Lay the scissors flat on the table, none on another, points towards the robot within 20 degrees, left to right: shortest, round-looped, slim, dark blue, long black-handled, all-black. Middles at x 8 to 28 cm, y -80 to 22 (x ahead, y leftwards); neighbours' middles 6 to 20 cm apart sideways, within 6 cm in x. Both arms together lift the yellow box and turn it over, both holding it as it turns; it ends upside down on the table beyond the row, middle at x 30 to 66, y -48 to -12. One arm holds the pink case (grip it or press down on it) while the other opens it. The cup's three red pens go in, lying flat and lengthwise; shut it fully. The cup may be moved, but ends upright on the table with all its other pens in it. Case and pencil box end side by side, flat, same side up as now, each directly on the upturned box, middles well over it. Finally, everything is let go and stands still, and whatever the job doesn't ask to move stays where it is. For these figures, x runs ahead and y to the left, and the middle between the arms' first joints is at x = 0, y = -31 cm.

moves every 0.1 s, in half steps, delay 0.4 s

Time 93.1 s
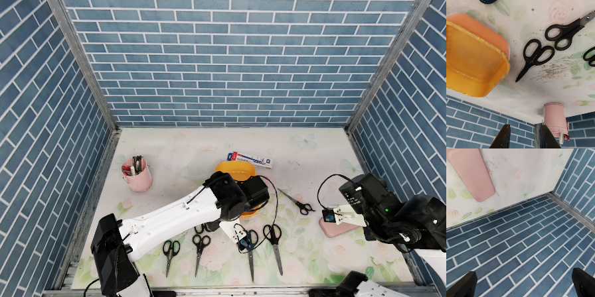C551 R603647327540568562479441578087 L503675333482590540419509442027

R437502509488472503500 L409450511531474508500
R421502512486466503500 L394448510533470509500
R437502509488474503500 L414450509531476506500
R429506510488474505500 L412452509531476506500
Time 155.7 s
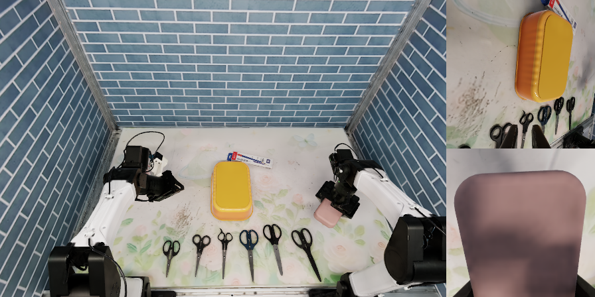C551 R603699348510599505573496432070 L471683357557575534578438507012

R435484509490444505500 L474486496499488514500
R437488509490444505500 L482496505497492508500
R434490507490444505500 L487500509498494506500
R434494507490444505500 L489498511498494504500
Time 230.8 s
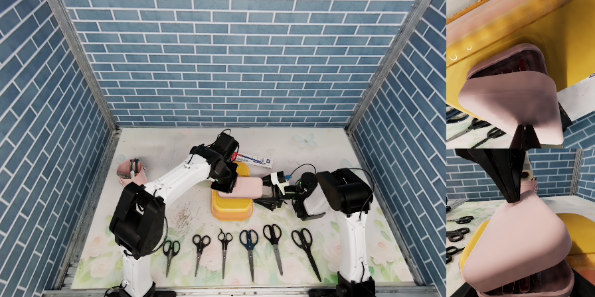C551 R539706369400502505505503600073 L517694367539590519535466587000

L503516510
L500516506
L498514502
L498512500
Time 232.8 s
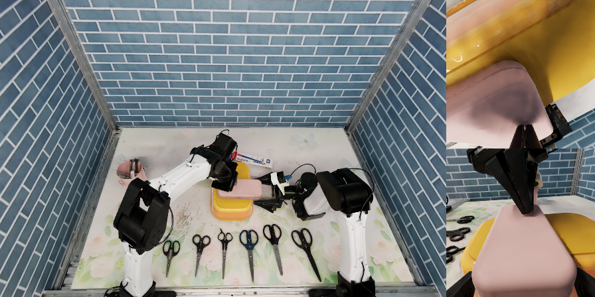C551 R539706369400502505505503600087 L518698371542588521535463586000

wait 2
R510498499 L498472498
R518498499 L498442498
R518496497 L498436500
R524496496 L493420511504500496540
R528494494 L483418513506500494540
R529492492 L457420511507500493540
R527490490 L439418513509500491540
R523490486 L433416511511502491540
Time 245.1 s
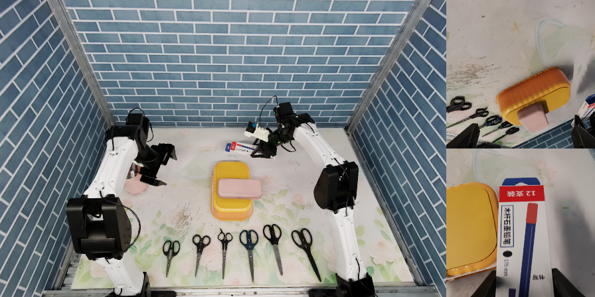C551 R538692408437577513523502597046 L462679372540590519533466588087

R441470469517484517500 L506486500
R450484482519486517500 L504488500
R454498506522488518500 L502490500
R458506521524490518500 L500494498
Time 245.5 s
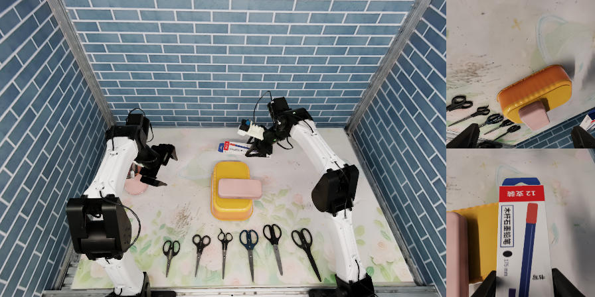C551 R531683400436577509516502599046 L463679371541589519534466588087

R462510525524492518500 L500494500
R464508529521494516500 L500494500
R466502531521494516500
R467496537521494516500
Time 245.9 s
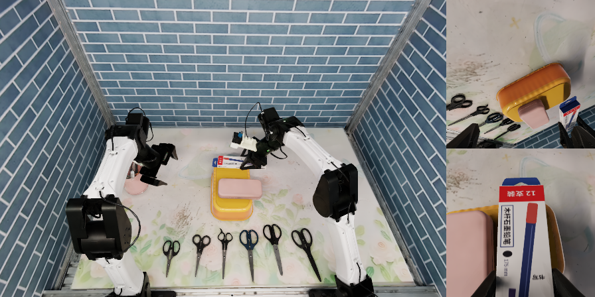C551 R526691390439579499510509599046 L463678371542589519535465587087

R473492538519496517500
R477500538519496515500
R479510538517498515500
R479516538517498515500
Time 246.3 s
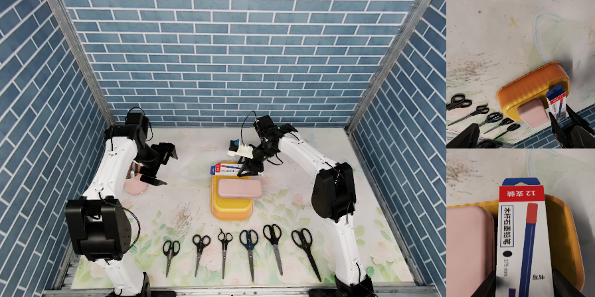C551 R524698388439580496508510599046 L463677371542589520535464587087

R479516536517498515500
R477512538517498517500
R477504540519498517500
R477502540519498517500
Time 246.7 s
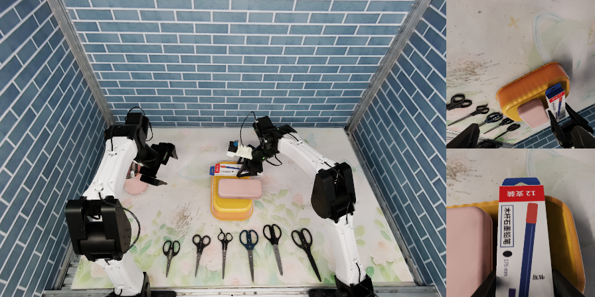C551 R524699388439580497507510599046 L463677371542589520535464587087

R479506536517498515500
R481506534515498515500
R483506533515498513500
R482504532513498513500
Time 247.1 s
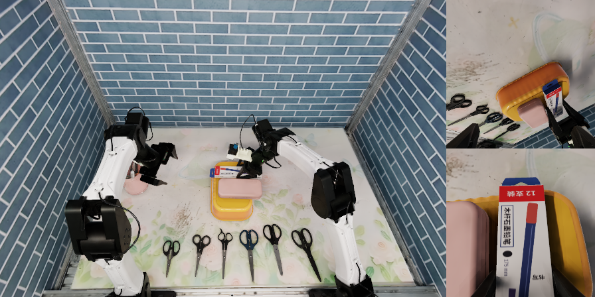C551 R523702388439579497507509599046 L463677371542589520535464587087

R484502531513498513514
R484502531513498513512
R484502531513498513508
R484502531513498513500
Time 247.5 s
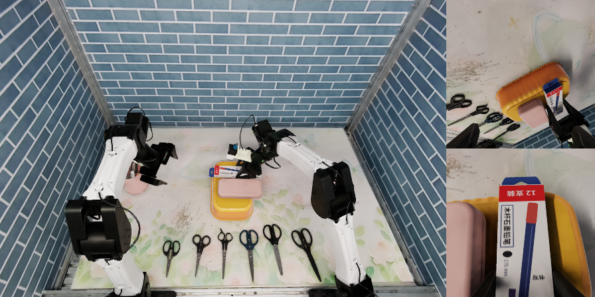C551 R523703388438579498506508599046 L463677371542589520535464587087

R484502529513498511500
R488498525511498511500
R491498519509500509500
R493498515506500506500
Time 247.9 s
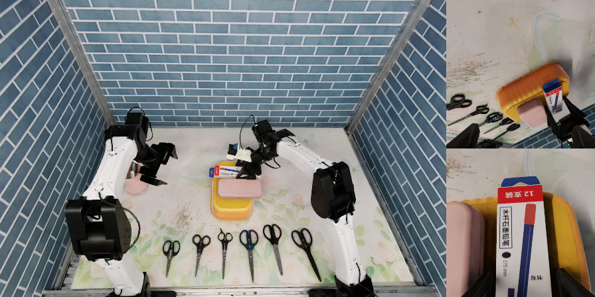C551 R523703389438578499506507600059 L463677371542589520535464587087

R495498508
R498496506
R500498504
R502496504
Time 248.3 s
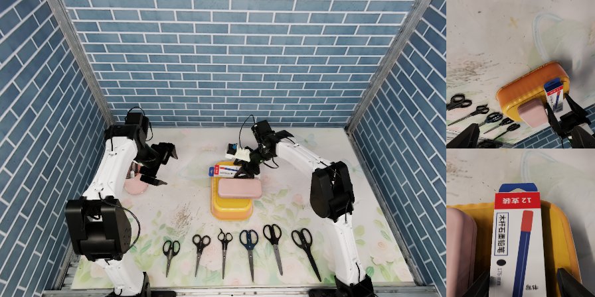C551 R521704391435576500505504600059 L463677371542589520535464587087

R500496502
R500496502
hold
R502496502
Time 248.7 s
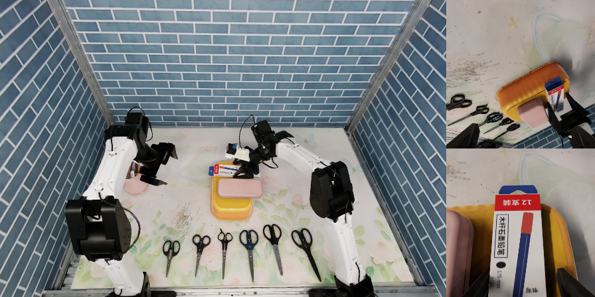C551 R520704391434575501505502600059 L463677371541589520535464587087

R502496502
R502498502
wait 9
R500474502
R500450500
R498426500
R500420494
R515428487492500501530
R530442480488498499530
R554460476486498497516
R573464480488498499500
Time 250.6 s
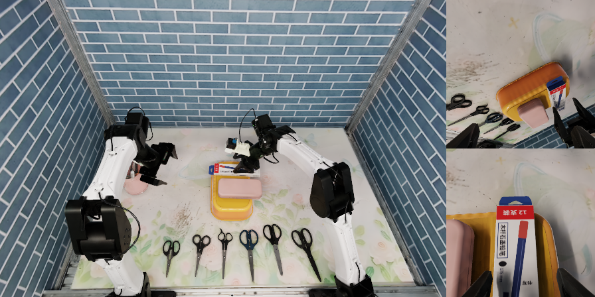C551 R520695394434575505505498600059 L463677371541589520535464587087

R579466480488498499500
R578472478492496503500
R568472474496492506500
R558480471497492508500
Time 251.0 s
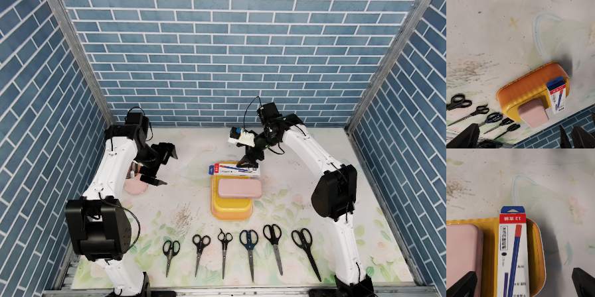C551 R526685395435576505507499600088 L463677371541589520535464587087

R546478470499492508500
R526472472499492510500
R516476475501492510500
R510480475501492510500
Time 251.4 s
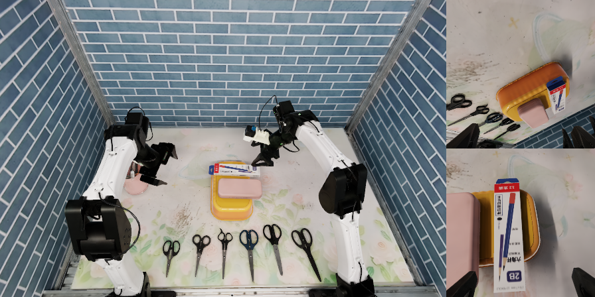C551 R538685396437578504509501600088 L463677371541589520535464587087

R506486475499492510500
R502482480501494512500
R503480482503494512500
R505482484503496512500
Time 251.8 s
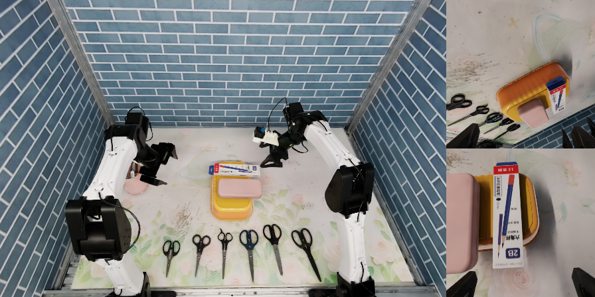C551 R545687395438578503508502600088 L463677371541589520535464587087

R505478486503496512500
R501474488505496512500
R497470488505496512500
R493468487503496510500
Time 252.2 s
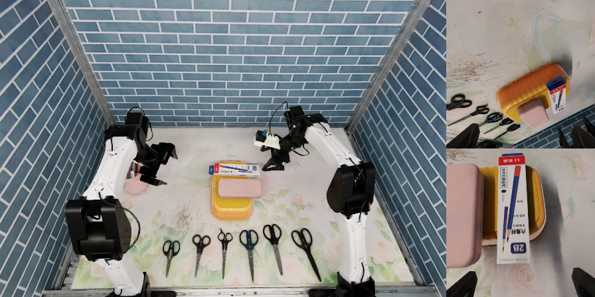C551 R547690394438578501507504600088 L463677371541589520535464587087

R491466485503496510500
R491464485503496510500
R491464485503496510500
R493464485503496510500
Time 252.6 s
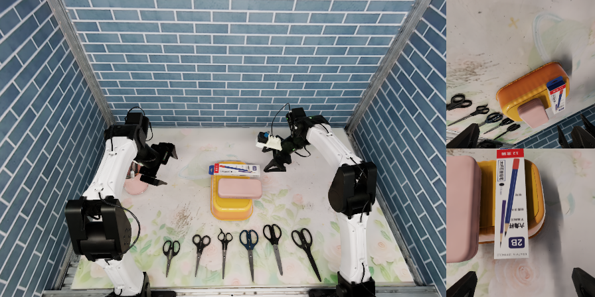C551 R549692394438578501506503600088 L463677371541589520535464587087

R493470487501498510500
R495480486499498508500
R497496490
R500508494
R502510498
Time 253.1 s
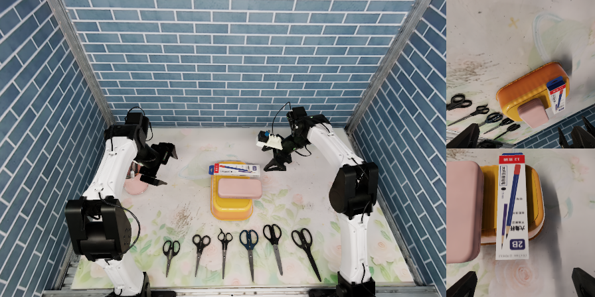C551 R548689394436577502505501600088 L463677371541589520535464587087

R502508500
R502506502
R502506502
R500506502
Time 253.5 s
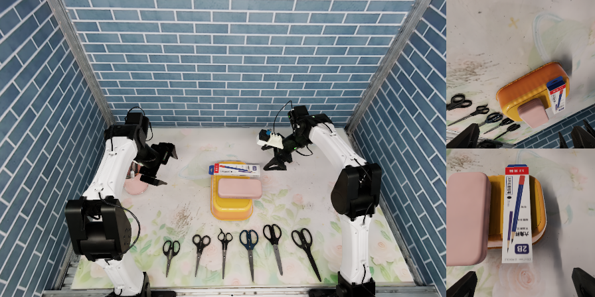C551 R547686392433574502504502600088 L463677371541589520535464587087

R500506502
R500506502
R500506502
R500504502
R500504502
R500504502
R500504502
R500504502
R500504502
R500504502
R500504502
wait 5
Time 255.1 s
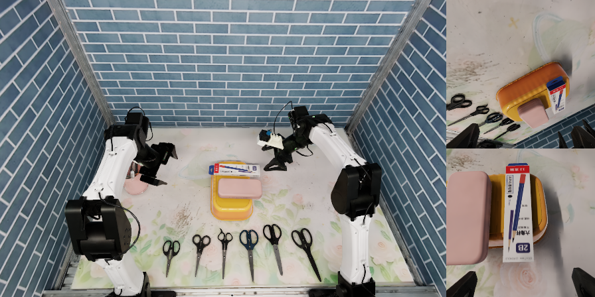C551 R548687392433575501505503600088 L463677371541589520535464587087

hold
hold
hold
hold
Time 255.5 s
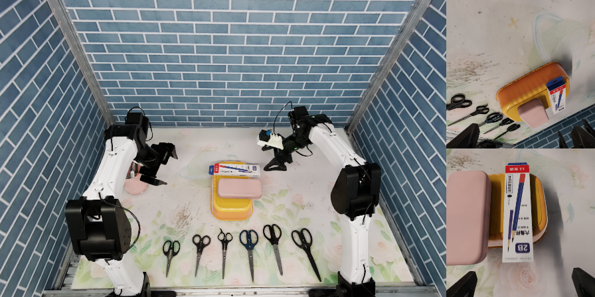C551 R548687392433575501505503600088 L463677371541589520535464587087

done
